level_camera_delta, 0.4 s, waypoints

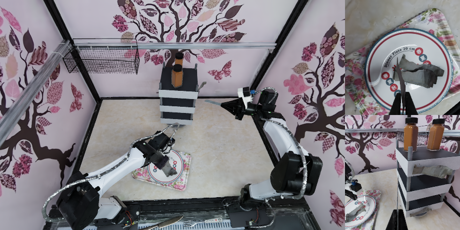R 257 545 503, -96 8 28, 28 1 96, 2. L -40 768 324, 22 94 26, 74 1 -67, 6. Camera 870, 2 78 63, 100 -2 0

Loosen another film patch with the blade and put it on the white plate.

R505494499499498502498 L508524492498500500494
